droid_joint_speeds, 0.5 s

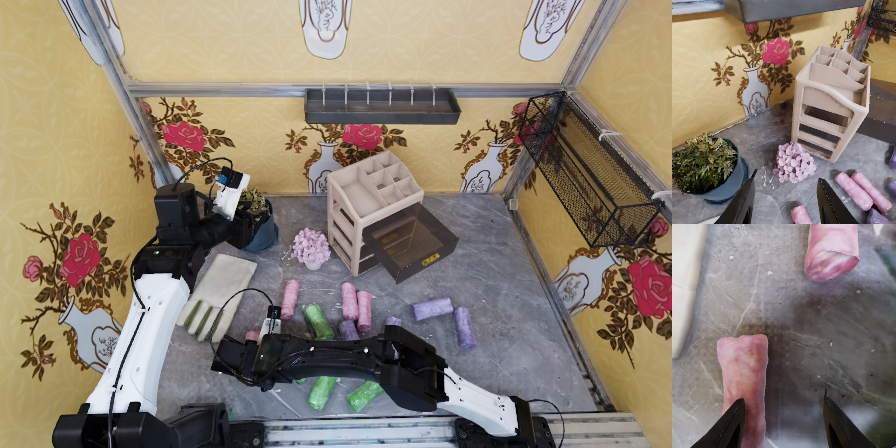R joints 79 144 120 -49 27 81, 184 218 38, 51 17 -84, -5 -97 -23, 55. L joints 1 69 68 -24 33 14, 367 216 345, 77 -54 -35, -57 -82 0, 45. Camera -140 63 885, 65 -2 -76, -2 -100 1

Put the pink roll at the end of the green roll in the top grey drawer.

[0.00, -0.01, -0.02, -0.01, 0.00, 0.00, 0.39, 0.00, 0.00, 0.00, 0.00, 0.00, 0.00, 0.51]
